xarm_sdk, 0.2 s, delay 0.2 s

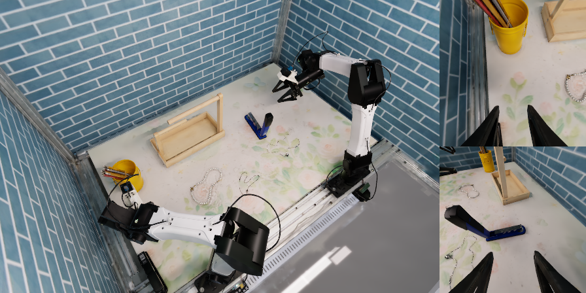R 427 -279 152, 29 79 -53, 94 -35 -1, 60. L 279 437 138, 59 -8 -81, -12 -99 1, 41. Camera -116 403 934, 48 -33 -81, -57 -82 0
right.set_servo_cartesian([427.2, -278.5, 151.8, -179.2, -57.9, 68.8])
right.set_gripper_position(555)
left.set_servo_cartesian([278.9, 437.1, 137.8, 179.1, -36.3, -6.3])
left.set_gripper_position(373)

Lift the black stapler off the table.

right.set_servo_cartesian([427.2, -278.4, 151.5, -179.1, -58.0, 68.8])
right.set_gripper_position(566)
left.set_servo_cartesian([214.8, 452.9, 129.9, 179.5, -38.8, -3.5])
left.set_gripper_position(439)
